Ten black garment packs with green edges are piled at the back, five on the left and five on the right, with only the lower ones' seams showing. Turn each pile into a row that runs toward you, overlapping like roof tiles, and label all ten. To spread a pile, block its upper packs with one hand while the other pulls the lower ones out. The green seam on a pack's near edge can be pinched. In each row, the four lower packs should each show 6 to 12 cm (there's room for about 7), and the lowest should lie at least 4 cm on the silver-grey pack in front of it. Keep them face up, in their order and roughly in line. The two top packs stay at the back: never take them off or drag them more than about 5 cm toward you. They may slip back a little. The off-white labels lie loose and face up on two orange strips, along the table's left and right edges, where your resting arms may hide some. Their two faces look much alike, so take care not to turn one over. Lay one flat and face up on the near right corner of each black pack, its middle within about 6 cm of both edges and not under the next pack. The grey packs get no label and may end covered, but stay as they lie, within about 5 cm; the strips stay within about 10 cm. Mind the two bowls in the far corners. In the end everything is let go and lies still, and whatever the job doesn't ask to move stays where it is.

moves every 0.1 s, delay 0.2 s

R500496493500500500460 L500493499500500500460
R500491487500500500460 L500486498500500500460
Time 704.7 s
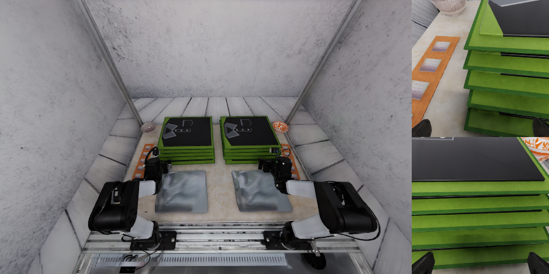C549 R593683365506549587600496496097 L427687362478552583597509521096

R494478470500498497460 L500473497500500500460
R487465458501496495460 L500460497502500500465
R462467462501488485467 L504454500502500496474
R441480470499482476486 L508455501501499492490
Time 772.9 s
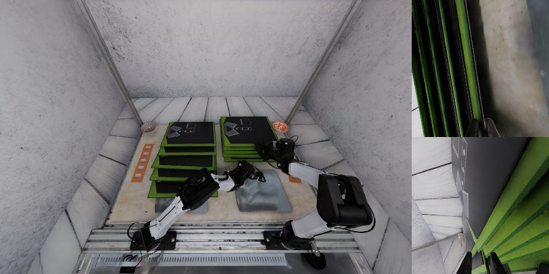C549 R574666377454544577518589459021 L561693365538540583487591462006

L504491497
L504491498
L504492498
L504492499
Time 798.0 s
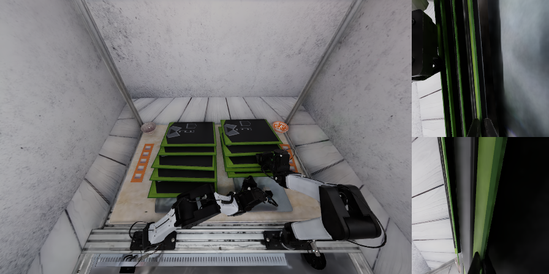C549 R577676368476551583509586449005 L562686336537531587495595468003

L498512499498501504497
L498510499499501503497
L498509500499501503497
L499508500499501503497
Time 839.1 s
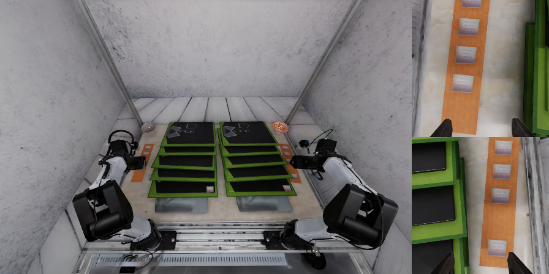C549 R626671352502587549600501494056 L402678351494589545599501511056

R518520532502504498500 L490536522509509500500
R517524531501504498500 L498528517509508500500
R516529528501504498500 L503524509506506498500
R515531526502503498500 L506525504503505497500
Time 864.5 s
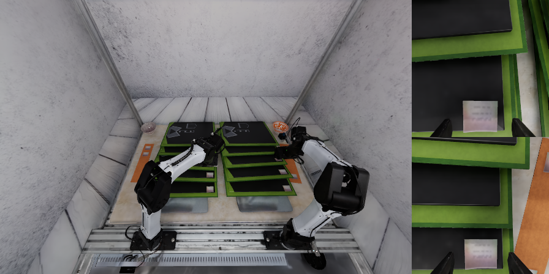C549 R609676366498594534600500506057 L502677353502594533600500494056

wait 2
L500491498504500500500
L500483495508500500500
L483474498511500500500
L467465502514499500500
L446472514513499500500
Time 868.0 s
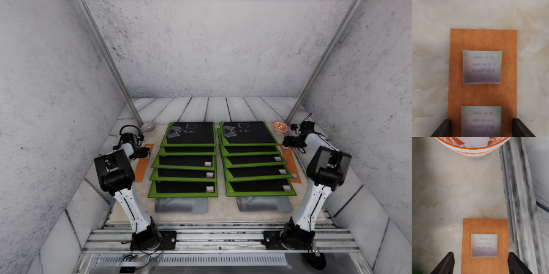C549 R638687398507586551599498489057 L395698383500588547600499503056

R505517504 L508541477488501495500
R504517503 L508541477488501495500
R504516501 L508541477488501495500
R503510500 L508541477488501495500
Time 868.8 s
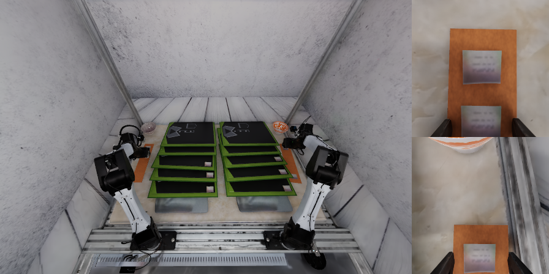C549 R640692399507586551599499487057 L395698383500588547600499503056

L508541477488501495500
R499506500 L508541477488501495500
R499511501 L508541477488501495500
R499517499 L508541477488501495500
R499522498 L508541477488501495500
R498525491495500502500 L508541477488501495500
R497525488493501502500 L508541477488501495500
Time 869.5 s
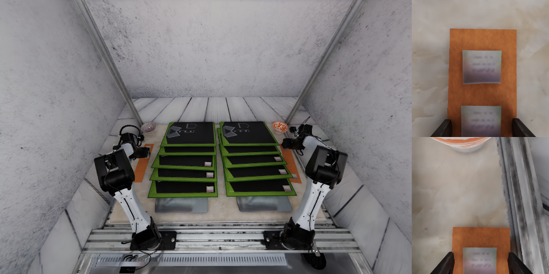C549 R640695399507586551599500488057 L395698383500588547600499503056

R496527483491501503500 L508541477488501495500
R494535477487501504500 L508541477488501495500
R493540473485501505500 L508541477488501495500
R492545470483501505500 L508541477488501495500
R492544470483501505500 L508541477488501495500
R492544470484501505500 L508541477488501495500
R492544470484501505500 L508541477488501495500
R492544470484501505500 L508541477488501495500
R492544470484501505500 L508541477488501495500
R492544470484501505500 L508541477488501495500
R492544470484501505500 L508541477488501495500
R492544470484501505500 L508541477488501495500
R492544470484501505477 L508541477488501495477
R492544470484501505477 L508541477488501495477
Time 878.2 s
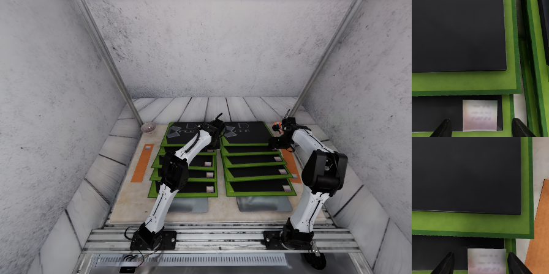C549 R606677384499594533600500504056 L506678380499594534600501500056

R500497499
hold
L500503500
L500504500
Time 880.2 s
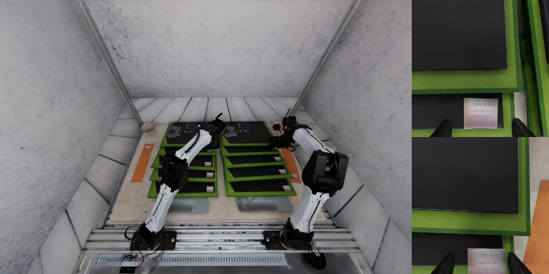C549 R606676384499594534600500504056 L506678380499594533600501500056

R500514499
R500515498
R500515498
R500515498497500500500
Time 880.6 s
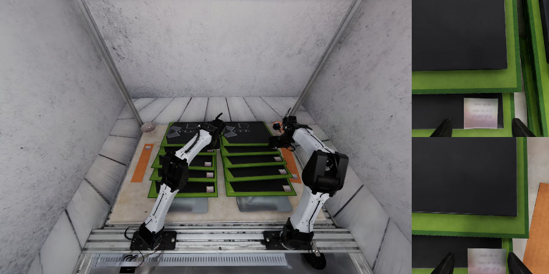C549 R606676384499594535600499504056 L506678380499594533600501500056

R500515497497500500500
R500515497497500500500
R500514497497500500500
R500506499
R500501500
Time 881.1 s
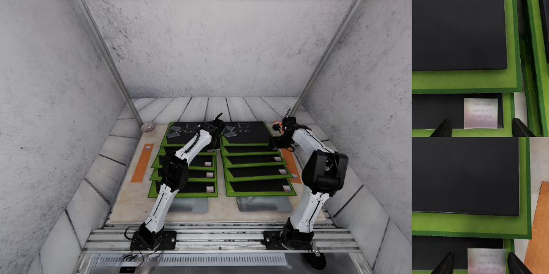C549 R606677384499594534600500504056 L506678380499594533600501500056

R500497499499500500500
R500493499
R500493499
R500493500
R500493500
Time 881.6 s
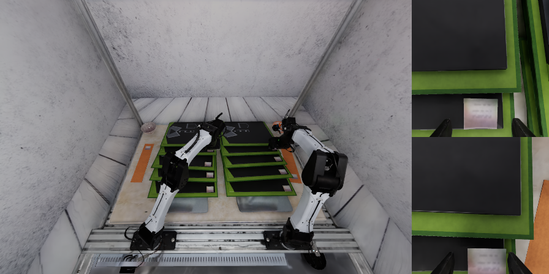C549 R606678384499594533600500504056 L506678380499594533600501500056

R500493500
R500494500
R500494500
R500495501
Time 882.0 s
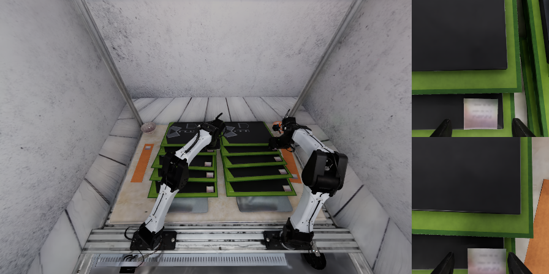C549 R606677383499594533600500504056 L506678380499594533600501500056

R500497500
hold
hold
hold
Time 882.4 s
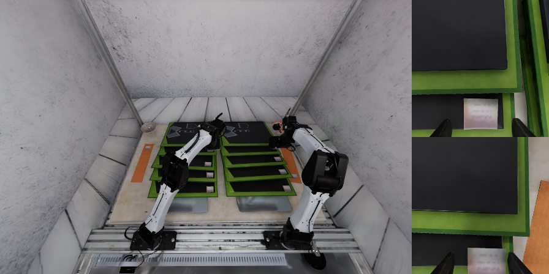C549 R606676384499594533600500504056 L506678380499594533600501500056

hold
hold
L500492498504500500500
L499485495507501500500
L483471495512501500500
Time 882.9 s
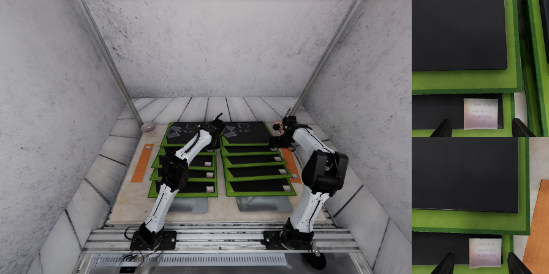C549 R606676383499594533600500504056 L506678380499594533600501500056

L469450501518500498500
L445455510518500499500
L427464524518500498500
R500493499504500501500 L414478531516500499500
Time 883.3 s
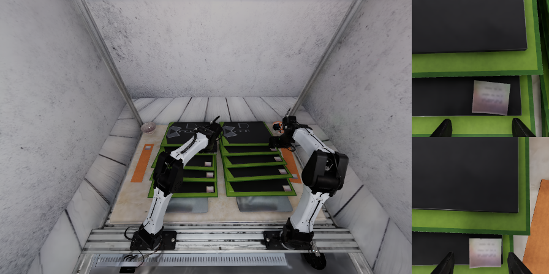C549 R606676383499594533600500504056 L500677375498593536600502500056

R500486498507500501500 L413487531514502500500
R503477492510500501500 L421488528513505499500
R507467486512501501500 L427485527514507499500
R513468481513501501500 L428482528514508499500
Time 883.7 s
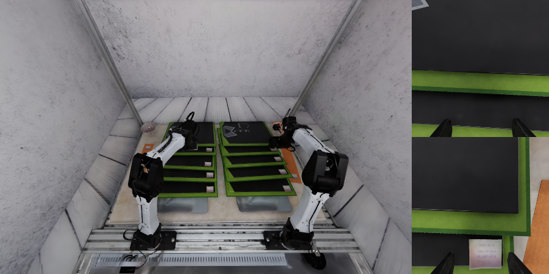C549 R606676383499594534600499504056 L469675381495590544600502507056

R519475478512500501500 L426481528514508499500
R523489475508500501500 L425482527514509500500
R522497475506499501500 L425484525514509500500
R520500476505498501500 L426491525513509501500
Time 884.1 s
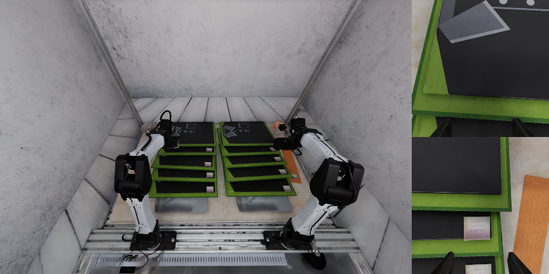C549 R610669376500591542600499502056 L440676387495587550600500508056

R520498475506497501500 L427497526511509501500
R520496476507497501500 L432517527510509501500
R520496475507497501500 L438529527511509501500
R519498476507497501500 L455538523511509501500
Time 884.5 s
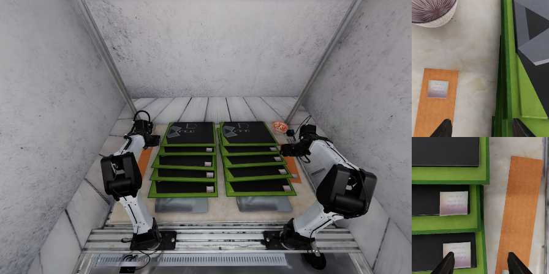C549 R618671367500591542600499500056 L412677392496583556600499509056

R518501476507497501500 L468541522511508501500
R517505476506497501500 L486529521510508502500
R516508477506497500500 L496520517509507502500
R514512480507496500500 L503513513507506501500
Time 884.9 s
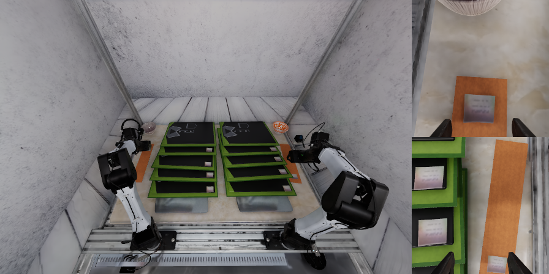C549 R626673358500590544600500499056 L395693395497581559600498507056

R512515482507496500500 L504510509505505501500
R510519486507496500500 L507517502501504499500
R509521489508497500500 L509526494496504497500
R507523492508497499500 L510534488492503496500
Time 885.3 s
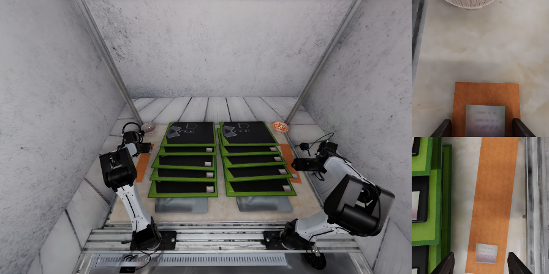C549 R631679350500589545600501499056 L394698396498579562600499505056

R507525494508497499500 L511543482489503495500
R506522497508497499500 L512548478487503494500
R505521498507497500500 L513554474485503493500
R502515500505497501500 L514553474485503493500
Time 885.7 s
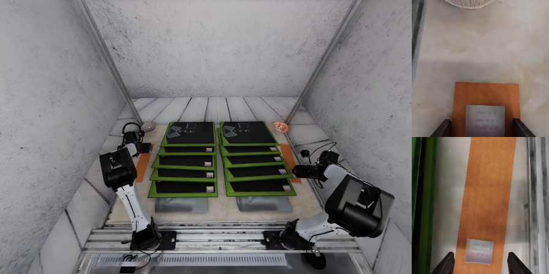C549 R634689346500588548600500499056 L394698396498578562600499505056

R499509501504497501500 L513553474485502493500
R497503501504498501500 L513553474485502493500
R496503500503498502500 L513553474485502493500
R495504498502498502500 L513553474485502493500
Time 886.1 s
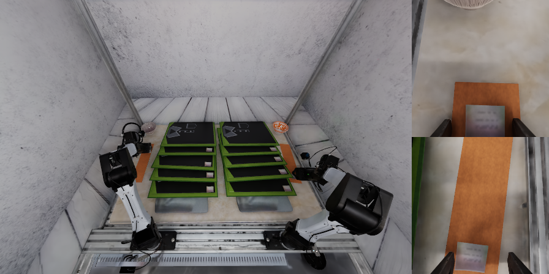C549 R636691346501586551600498500056 L394698396498578562600499504056

R495504497501498502500 L513553474485502493500
R496504497 L513553474485502493500
R497502498 L513553474485502493500
L513553474485502493500
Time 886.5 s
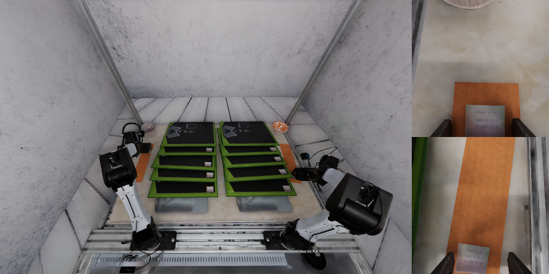C549 R635692346500586551600499502056 L394698396498578562600499504056

L513553475485502493500
L513553474485502493500
L513553474485502493500
L513553474484502493500
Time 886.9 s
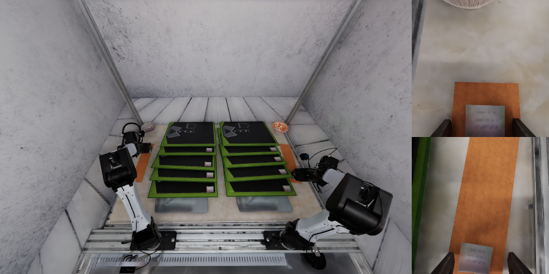C549 R635692346499586552600500502056 L394698396498578562600499504056

R499505500 L513553474484502493500
R498511500 L513553475485502493500
R497516499 L513553475485502493500
R498519499 L513553474485501493500
R497521493495501502500 L514553475485502493500
R496522487492501504500 L513553475485501493500
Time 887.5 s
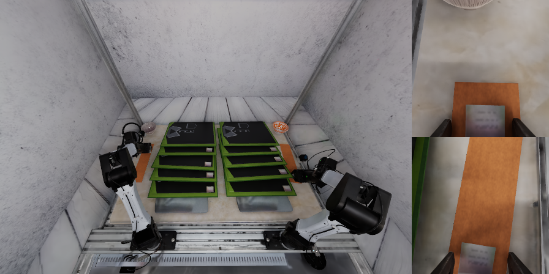C549 R634695345498585552600500502056 L394698396498578562600499504056

R495521483490501504500 L513553474484501493500
R493526479487502505500 L513553475485501493500
R493525479487502505500 L513553475485501493500
R493525479487502505500 L513553474484501493500
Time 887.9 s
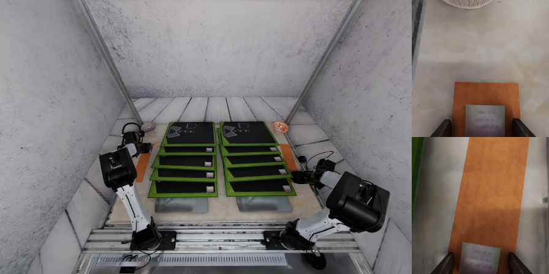C549 R633697344497586551600501503056 L394698396499578562600499504056

R493525479487502505500 L513553474484501493500
R493525479487502505500 L513553475485501493500
R493525480487502504500 L513553475485501493500
R493525480487502504500 L513553474484501493500
R493525480488503504500 L513553474484501493500
R492525480488502505500 L513553475485501493500
R492525479487502505478 L513553474485501493477
R492525480487502505478 L513553474484501493477
R490525480487502505487 L516554473484502493486
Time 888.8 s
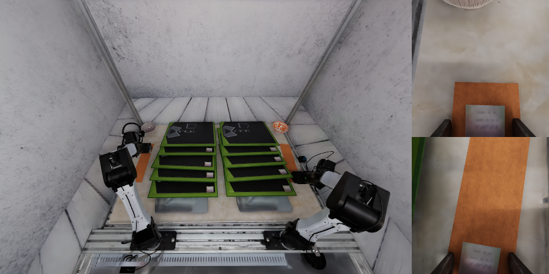C549 R634697344498586552600501503052 L393698397498578562600499504052

R490524479487502505491 L517553473484502493492
R490524479487502505491 L517552474484502493492
R489524479487502505491 L517552473484502493492
R490524479487502505490 L516552473484502493490
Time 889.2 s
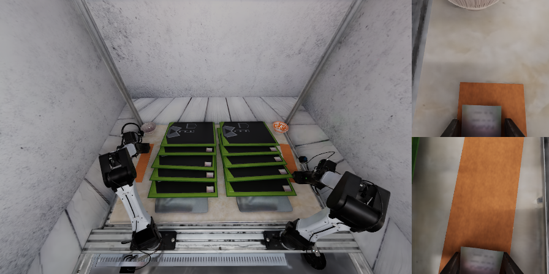C549 R635698344498585552600500503044 L393698397498578563600499505042

R489525479487502505490 L516552473484502493490
R492518484490501504490 L515546476486502494490
R494512489493501503490 L513539480488502494490
R497499494496500502490 L509525487492501496490
R499486498499500501490 L506510493496501498490
R500471499 L506493496497501499490
R500458500 L505477498499501499490
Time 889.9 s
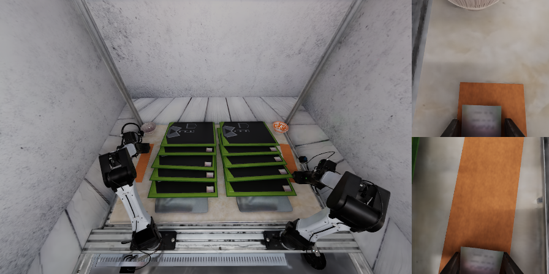C549 R635697344498585552600500503044 L393698397498578563600499505042

R499448510 L514456498
R494447515 L523435498
R487456519498500501490 L544422502
R481462522496501502490 L563418507504501501490
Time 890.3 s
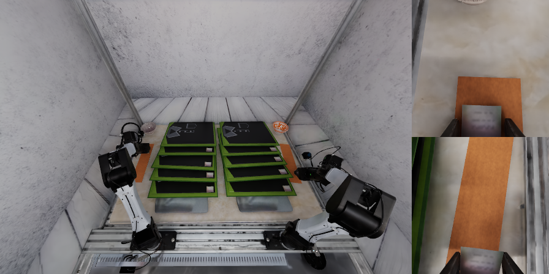C549 R636687346499585553600500503044 L394696394499580559600498505042

R480468525495503501490 L581437505503501501490
R482473528494504500490 L587459502
R482483530493505500490 L585476498
R483492532493506501490 L582486495498496499490
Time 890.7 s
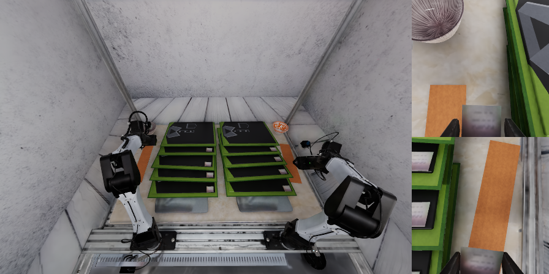C549 R629672357497584554600499507044 L418675397501579562600500500042

R483496533493507500490 L579485496499496500490
R484496534494507500490 L578481498501495500490
R485494536495507499490 L579477500503495500490
R485493537495506499490 L579473503504494500490
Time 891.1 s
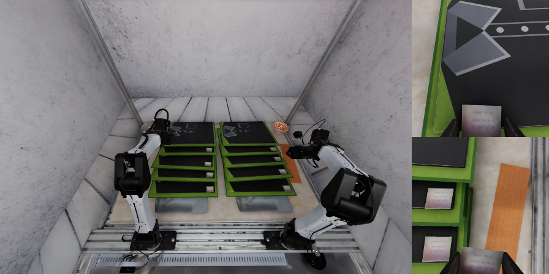C549 R622670370496586550600501506044 L448676394502582557600500497042

R485494537495506498490 L580474505504494500490
R484494537495506498490 L579483504502494500490
R483496536495506498490 L578493501499494500490
R483497535494506498490 L577497498498494501490
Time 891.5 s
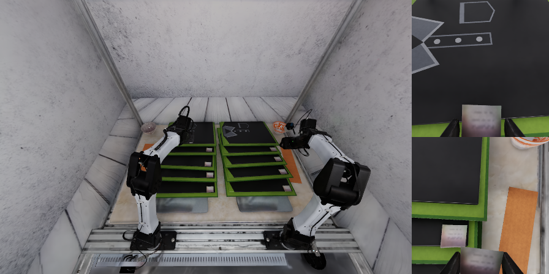C549 R617667382497587549600500505044 L473669395503580561600500496042

R485506533492506498490 L568505499495494501490
R486516530489506498490 L559514500493495502490
R492527518487505498490 L531524500490495502490
R497534507486505498490 L508532499488495503490
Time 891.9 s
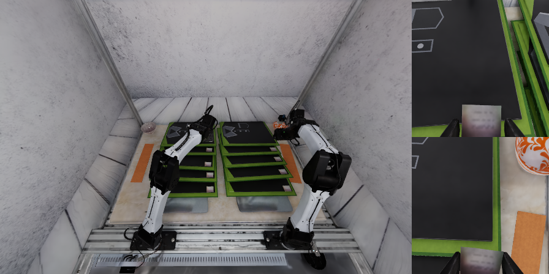C549 R610666398498588547600500504044 L505669397504580560600498495042

R501531497487504498490 L492528497489495503490
R503523497490504498490 L491519499492496502490
R502511498493503497490 L494508499495498500490
R501504498496503497490
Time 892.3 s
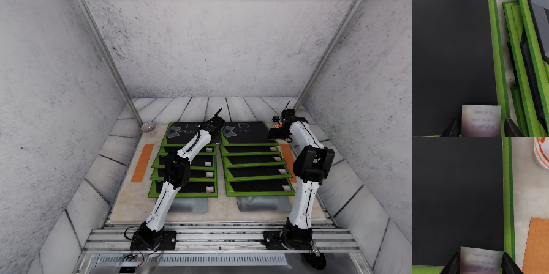C549 R609675400498593538600501502044 L508678397500585552600501499042

R501501498497502497490
R500502498498502498490 L502498500
R500502498498502498490 L502497501
R500501499498502498490 L501498501
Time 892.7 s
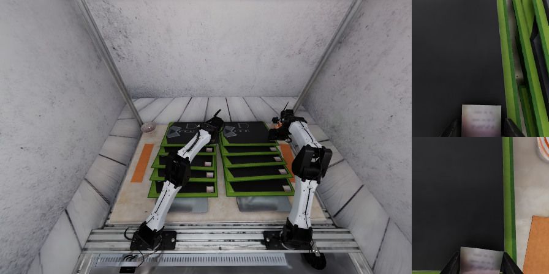C549 R609677400499594535600501501044 L506679396499587549600502499042

R500501499498501498490
L499503499
R501503500 L499503500
R501503499 L499502500
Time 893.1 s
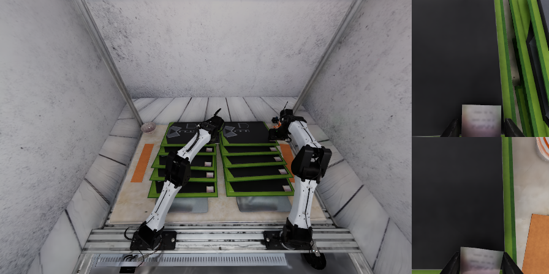C549 R609677400500594534600500500044 L507678397500587550600500500042

L499502500
hold
hold
hold
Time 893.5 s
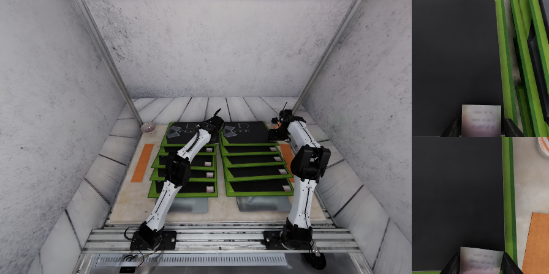C549 R609678400501594533600499500044 L507678397500587549600500500042

R500499501501500500514 L500501500500500501516
R500499501501500500514 L500501500500500501516
R500499501501500500511 L500501500500500501512
hold
L500498500
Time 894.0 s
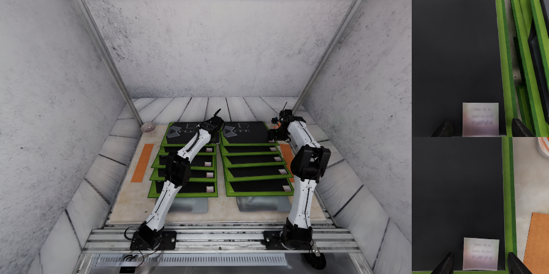C549 R609678400501594533600499500056 L507679397500587549600500500056

L500497500
R500495501 L501493500
R500491500 L501488500
R500491500 L501488501
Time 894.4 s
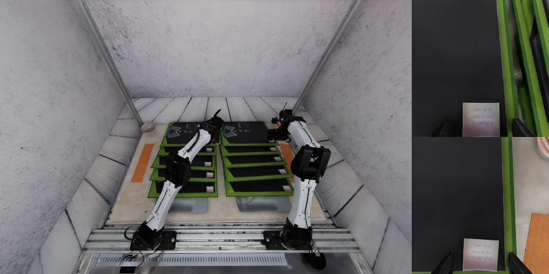C549 R609677400501594534600499500056 L507679396499587548600501500056

R500492499 L500493500
R500495498 L499500498
R499498497 L499503498
R499498497 L499502499
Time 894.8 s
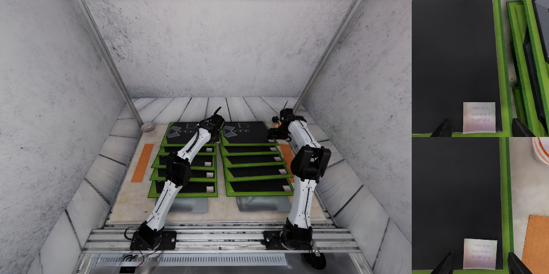C549 R609676401501594535600499500056 L507676397500587550600500500056

R500497498
R500497498
R500497499
hold
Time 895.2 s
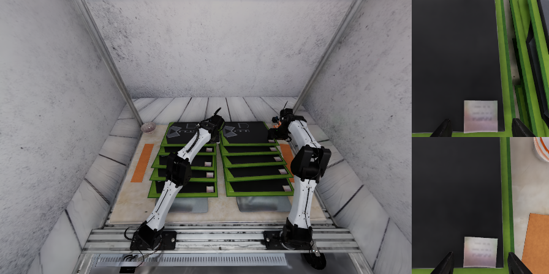C549 R609676400501594534600499500056 L507677397499587549600501500056

hold
hold
hold
hold
